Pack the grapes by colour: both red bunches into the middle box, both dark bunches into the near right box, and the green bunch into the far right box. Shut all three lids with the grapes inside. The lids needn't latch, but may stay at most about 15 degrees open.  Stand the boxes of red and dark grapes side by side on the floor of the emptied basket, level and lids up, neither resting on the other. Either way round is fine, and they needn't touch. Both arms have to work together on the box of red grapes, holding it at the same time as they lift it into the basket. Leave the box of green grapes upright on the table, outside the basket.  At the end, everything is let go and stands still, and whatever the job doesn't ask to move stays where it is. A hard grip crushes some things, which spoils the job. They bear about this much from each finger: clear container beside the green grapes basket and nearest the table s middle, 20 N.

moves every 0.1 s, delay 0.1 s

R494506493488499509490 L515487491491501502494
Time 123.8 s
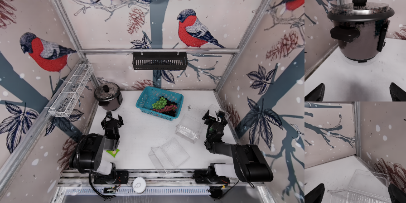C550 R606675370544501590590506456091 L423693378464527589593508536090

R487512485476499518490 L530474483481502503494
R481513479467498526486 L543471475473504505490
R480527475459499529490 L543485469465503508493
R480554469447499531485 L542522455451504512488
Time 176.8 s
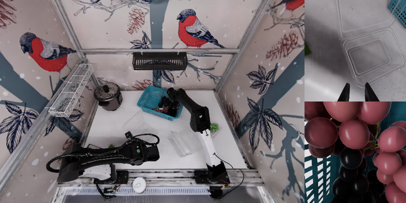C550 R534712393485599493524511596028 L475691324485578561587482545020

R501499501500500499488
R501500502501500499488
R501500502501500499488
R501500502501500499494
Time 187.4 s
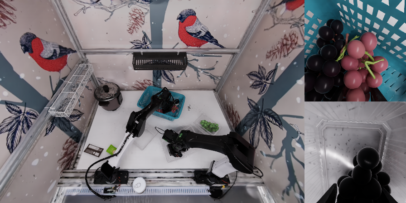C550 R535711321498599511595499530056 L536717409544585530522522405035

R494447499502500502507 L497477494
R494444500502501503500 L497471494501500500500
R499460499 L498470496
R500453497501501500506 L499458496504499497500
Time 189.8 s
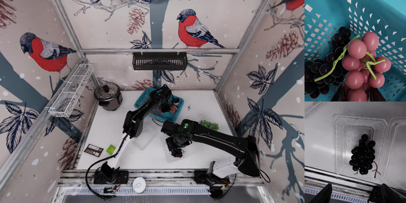C550 R532681319497599512596499530069 L531705400539589524521517404033

L512473515510500492500
L511474514509500493500
L509479512507500494500
L507487509505500495500
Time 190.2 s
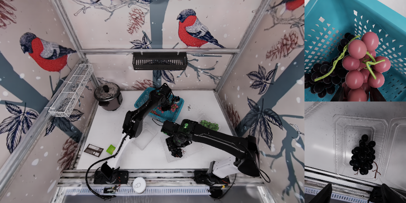C550 R532681319497599512596499530069 L532701402542586528522521405033

L506493506503500497500
L503496503
L502498501
hold
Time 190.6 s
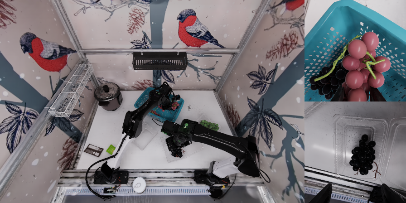C550 R532681319497599512596499530069 L534698404544584532523524406033

hold
L499506498
L499508497
L499508497
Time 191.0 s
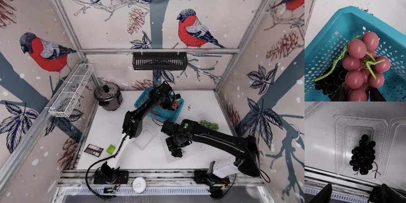C550 R532681319497599512595499530069 L534696405545583533523525406033

L499508497
L499508497
L499507498
L494489492
L489471486498499501500
L481458478499497501500
L476445472500496501500
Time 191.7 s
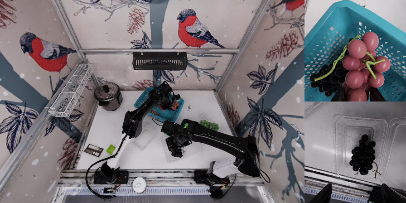C550 R532681319497599512595499530069 L532696402543585530523522405033

L465447460501494501500
L458457454502493501500
L449477446501491503500
L450485449503490503500
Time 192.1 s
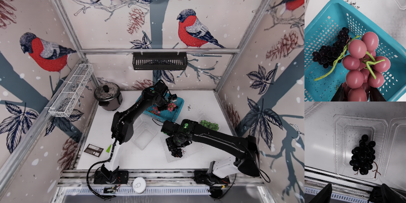C550 R532681319497599512595499530069 L521682386540587528526518405033

L451492452504490503500
L451496453505490502500
L450503453505489502500
L450509453505489503504
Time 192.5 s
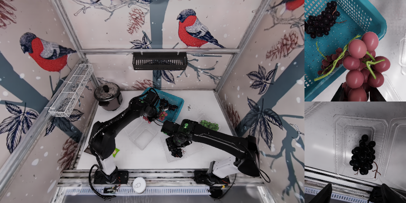C550 R532681319497599512595499530069 L504682366535589529533517407032

L451516455504489503500
L452521455504489503500
L467515474504491502500
L484506493504494502500
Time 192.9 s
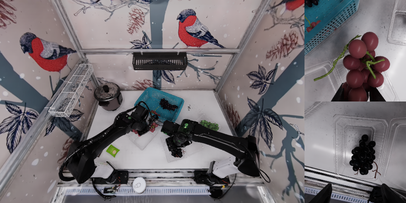C550 R532681319497599512595499530069 L487687347530590532540518410031

L497499508504496501500
L498500509504497501500
L498501508503498502500
L498501507503498502500
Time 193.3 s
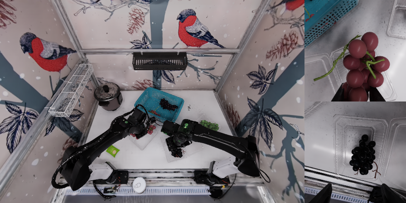C550 R532681319497599512595499530069 L486687345530589534543519412031

L498502505502498502500
L499502503
L499503502
L499502500
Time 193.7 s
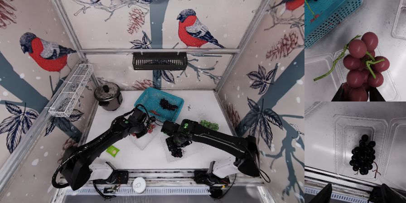C550 R532681319497599512595499530069 L485687347528589537544522413031

hold
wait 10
L500515502
L499530504501501501500
L500532505
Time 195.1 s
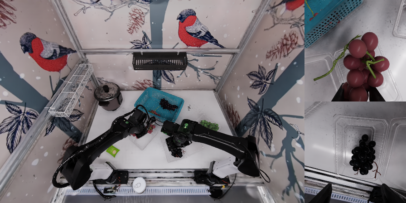C550 R532681319497599512595499530069 L485690347527589536544522413031

L502532508502502500500
L504527514505502498500
L504517513505502497500
L503517512505501498500
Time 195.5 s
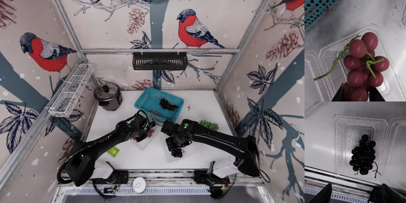C550 R532681319497599512595499530069 L484703346525591534543521412031

L504514512505501497500
L504514511504501498500
L502514509503501498500
L502511509503501498500
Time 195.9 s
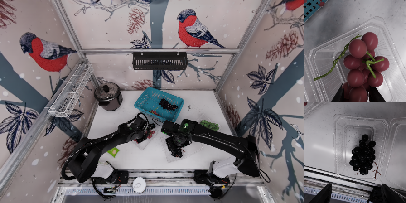C550 R532681319497599512595499530069 L484709347526590535543522412031

L502510508503501498500
L502507507
L502506506
L502505506
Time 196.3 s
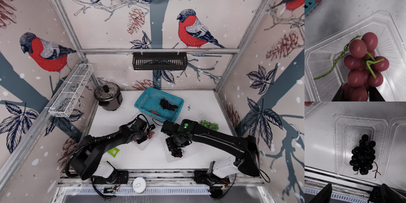C550 R532681319497599512595499530069 L484712348526589536543523413031

L502507505
L501509504
L501508504501501499504
L501505504
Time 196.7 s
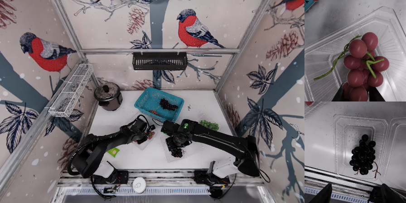C550 R532681319497599512595499530069 L484715348526589537543523413031

L501503504
L500502503501501499524
L500502503500501500524
L499502502500501500515
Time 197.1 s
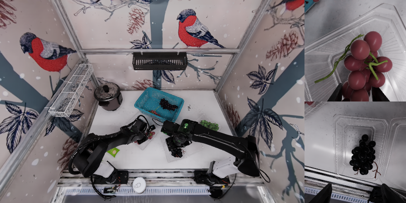C550 R532681319497599512595499530069 L484715349527589538543524413046

L499501502
hold
hold
hold
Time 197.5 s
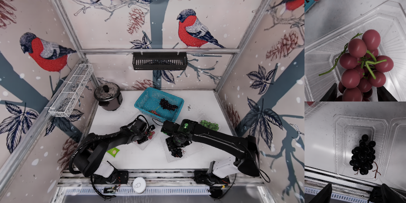C550 R532681319497599512595499530069 L484716349527589538543524413054

hold
hold
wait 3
L499488498
L498477495
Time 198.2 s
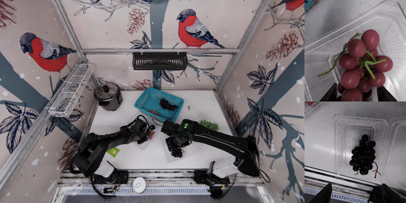C550 R532681319497599512595499530069 L484716349527589537542524413054

L497462491500500500506
L498451489501500499506
L498454489
R495504514503499501494 L494461485
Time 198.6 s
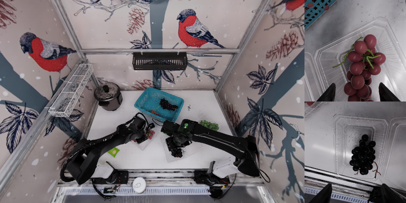C550 R532681319497599512595499530069 L483706348528588539543525413059

R489508527506498502494 L492466480496500503500
R484512540509497504488 L491465478496500503500
R485508534509497504488 L493471483497500502500
R484507537511496504488 L486474481496500503500
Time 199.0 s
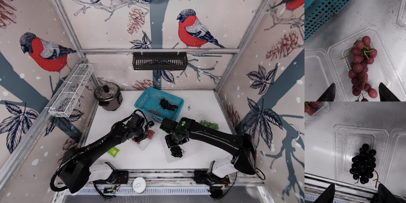C550 R530684326496599514595500530058 L482695345528588538542524412059

R483508539512496504488 L480477477493500505500
R482511546513496504488 L476473474493501505500
R485508537511497503488 L481477480495501504500
R485508536510497503488 L475479477493502505495
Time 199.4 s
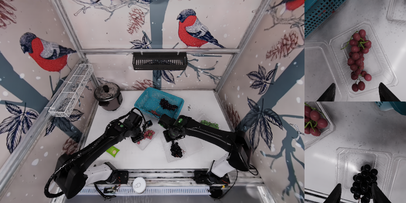C550 R526688336492597521594500533040 L478688340526590534541522411059

R485508536508497502488 L469482473491504506495
R484511542508498502488 L463479469490504507500
R487506533507498502488 L473482473492504505500
R487505530507498503488 L472483473492504505494
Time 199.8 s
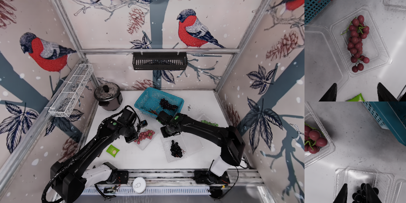C550 R522693345491596525594500535022 L469682336522594528540517410055

R488504530506499502489 L467485474490504505494
R487507535505499502491 L460482473490503506500
R492508533504500502494 L457482476491502504493
R497506528504499502495 L457486478491501503494
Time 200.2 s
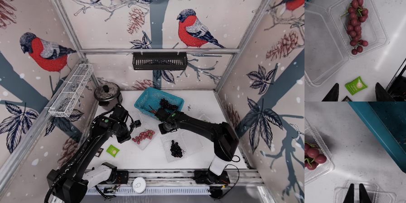C550 R519696353490596527594500535004 L459678332517596520540512409048

R500503524503499502500 L455489481491500503500
R500501522503499502500 L458492487492499502491
R501501520503499502500 L460494492492499501494
R502501518502498502500 L461497497493498500495
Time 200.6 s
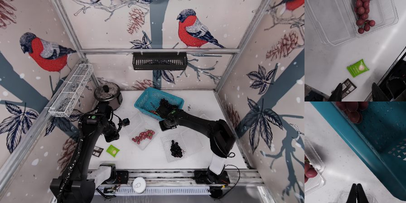C550 R521698359491595528594499534000 L443675330513598516547508412037

R500500513502498502504 L476497496495501499500
R500500512 L477496497496500499494
R500499512 L474495499496498498491
R502499513 L465496502496494498493
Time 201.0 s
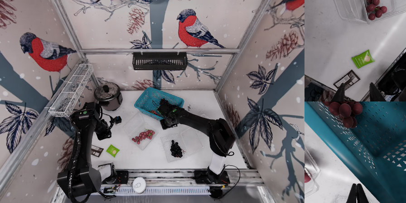C550 R523698362490595529594499535000 L431675332511599512552505415030

R501499512 L477497500496497499500
R502499513 L493497496497501498500
R505499516 L503495494499503499500
R508499520 L505495493499503499500
